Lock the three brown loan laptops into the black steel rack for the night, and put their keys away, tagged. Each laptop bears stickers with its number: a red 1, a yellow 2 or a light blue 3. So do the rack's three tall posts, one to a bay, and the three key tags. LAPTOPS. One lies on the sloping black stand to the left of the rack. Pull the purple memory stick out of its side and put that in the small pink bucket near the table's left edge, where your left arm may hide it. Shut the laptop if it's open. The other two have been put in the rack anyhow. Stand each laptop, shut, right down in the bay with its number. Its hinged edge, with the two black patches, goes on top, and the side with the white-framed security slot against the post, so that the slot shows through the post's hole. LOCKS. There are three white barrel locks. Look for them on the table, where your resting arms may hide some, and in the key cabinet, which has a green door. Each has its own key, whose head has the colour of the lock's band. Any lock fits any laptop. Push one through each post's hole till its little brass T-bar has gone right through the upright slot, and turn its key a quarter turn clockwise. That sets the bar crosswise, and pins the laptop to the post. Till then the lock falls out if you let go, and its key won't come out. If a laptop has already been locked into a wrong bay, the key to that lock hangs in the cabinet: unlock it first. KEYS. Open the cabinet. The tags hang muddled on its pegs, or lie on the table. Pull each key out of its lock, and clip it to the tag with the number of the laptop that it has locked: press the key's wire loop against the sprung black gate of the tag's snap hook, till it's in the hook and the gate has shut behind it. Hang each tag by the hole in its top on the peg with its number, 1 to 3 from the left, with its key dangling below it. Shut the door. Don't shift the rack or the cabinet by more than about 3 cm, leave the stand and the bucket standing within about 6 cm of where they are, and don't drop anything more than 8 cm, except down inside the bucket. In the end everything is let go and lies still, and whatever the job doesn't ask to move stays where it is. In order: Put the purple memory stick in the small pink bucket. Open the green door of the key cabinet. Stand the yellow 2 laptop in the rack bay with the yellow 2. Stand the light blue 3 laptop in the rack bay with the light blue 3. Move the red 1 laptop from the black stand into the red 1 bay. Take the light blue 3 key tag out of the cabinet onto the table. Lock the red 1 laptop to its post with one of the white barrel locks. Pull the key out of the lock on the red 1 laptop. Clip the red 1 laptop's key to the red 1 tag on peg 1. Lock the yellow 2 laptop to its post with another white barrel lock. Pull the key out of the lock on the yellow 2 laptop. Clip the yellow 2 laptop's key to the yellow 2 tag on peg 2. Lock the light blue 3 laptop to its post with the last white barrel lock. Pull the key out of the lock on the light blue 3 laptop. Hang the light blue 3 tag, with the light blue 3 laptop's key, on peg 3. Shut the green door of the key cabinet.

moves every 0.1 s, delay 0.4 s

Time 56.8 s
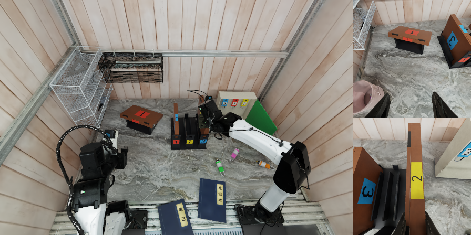C551 R543670380499570571600497504023 L446657329504555583600500495056

R500503502
R500505501
R500506500
R500506500
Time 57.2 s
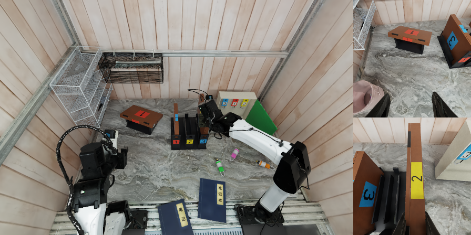C551 R542669381498568573600498504023 L446657329504555583600500495056

R500506499
R500500501
R500493503
R501479507499498499490
R501464509500496500490
R502467507500496500490
R503465504501492500490 L502499500500502500500
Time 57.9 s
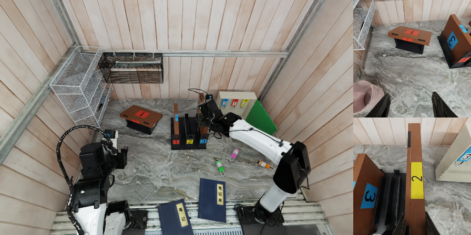C551 R542669382498568574600498504022 L446657329504555583600500495056

R503467500500486499490 L504499500499503500500
R503465496500479498490 L511499500499509501500
R503455495502474499490 L518499500498515502500
R500446491505471501490 L525498501497520503500
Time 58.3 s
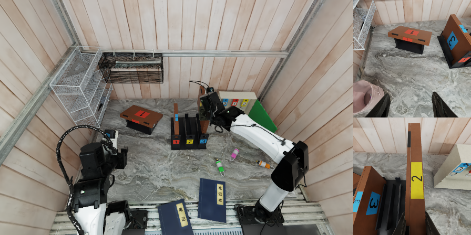C551 R542658387497563577600498505022 L446657329504555583600500495056

R497437486508468503490 L530496501497524504500
R489437471508466506490 L532493500498526504500
R482442458508464507490 L531491499499527505500
R476455446505466507490 L530492499499526504500
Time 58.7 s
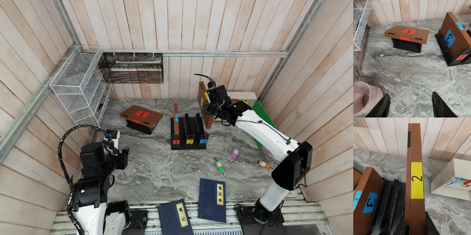C551 R546653390490565575598492520022 L448659329510558581599501487056

R472468440502468507490 L529492498499525504500
R472483442499471506490 L526493498499522503500
R471495441497472505490 L524493497500521503500
R471499441495473505490 L523492497500520502500
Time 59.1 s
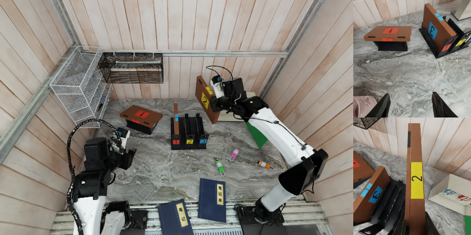C551 R548640385472560575590490542022 L457658329526562574593504464056

R472498438495473506490 L523492497500519502500
R476493450497477507490 L518492498500515501500
R476489449498477508490 L518493497500515501500
R476488447498476508490 L519493497499516501500
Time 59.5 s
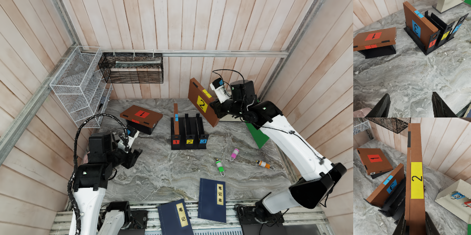C551 R543637372458560568581490558022 L463658330538565566584506447056

R474490441497474508490 L523493497499519502500
R477492448496477507490 L518493497499515501500
R478499447495475507490 L518493496499516501500
R479506446495474506490 L520493495499518501500
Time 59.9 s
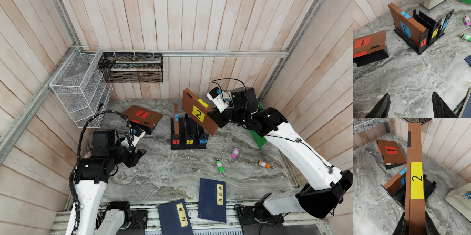C551 R539638361449561561572491569022 L468658330544567560576507436056

R480509449495475505490 L521492495499518500500
R480516451494472504490 L523493495499519500500
R481522454494470504490 L523494494499520501500
R485522459495472504490 L521493494499519501500
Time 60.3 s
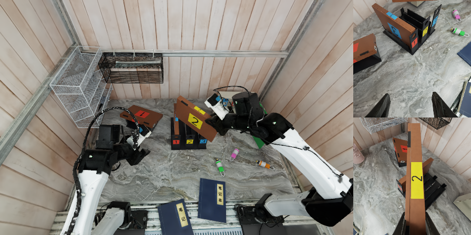C551 R536638350441562552561492579022 L472659331550570551567506426056

R485526461495471504490 L522493494498520501500
R485525463495470505490 L524493493497522501500
R485518466495472507490 L523494493497520500500
R485518466495473508490 L523495492497520500500
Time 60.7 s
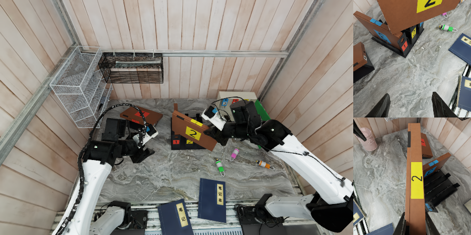C551 R534648342437567539547492588022 L478658331556572540553506415056

R485517467495474508490 L520495491497519500500
R485517467494475508490 L520494491497519500500
R486513468492477508490 L521494492497519500500
R486508470491480509490 L521495490496519500500
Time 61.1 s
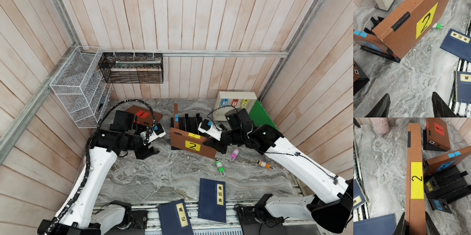C551 R534658337436572528531492595022 L484658331560575528537506407056

R486506472490482509490 L520495490496518500500
R486504473489484509490 L517496490496516500500
R487503474488486509490 L514496490496514500500
R487502474488488509490 L512496490496513499500
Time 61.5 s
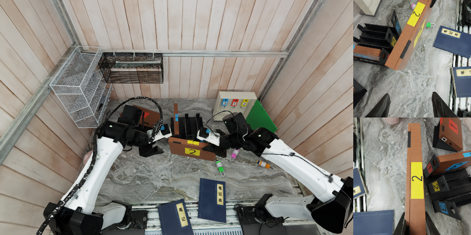C551 R534664335435573522519489597022 L490658331562577517521505402056

R488501474488488510490 L512495490495513499500
R488501474487489509490 L510496490495510498500
R488501473487488509490 L509496490495509498500
R488499474488489509490 L509496489495509498500
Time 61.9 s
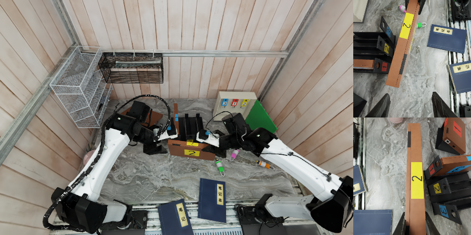C551 R533665335435573520516487598022 L494658331561579509508505400056

R489498476489490509490 L508495491496507498500
R491497479490491508490 L506495491496506498500
R491495482491492507490 L504496491496504498500
R492494485493493506490 L504496492496503498500
